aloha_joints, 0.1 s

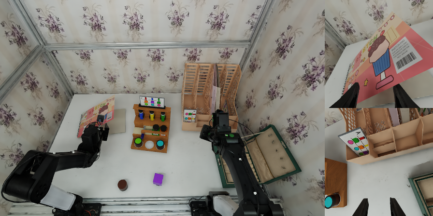R joints -1 64 53 -41 -2 20, 302 -299 174, 62 3 -78, -25 -94 -23, 29. L joints -15 89 27 44 -21 14, 400 259 119, 95 12 -29, 2 -94 -35, 51. Camera -127 -76 873, 65 -1 -76, -2 -100 0
[-0.266, 1.559, 0.463, 0.768, -0.373, 0.253, 0.57, -0.020, 1.123, 0.918, -0.712, -0.029, 0.342, 0.33]

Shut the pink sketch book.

[-0.341, 1.657, 0.493, 0.713, -0.425, 0.281, 0.61, -0.019, 1.070, 0.917, -0.878, 0.163, 0.659, 0.34]
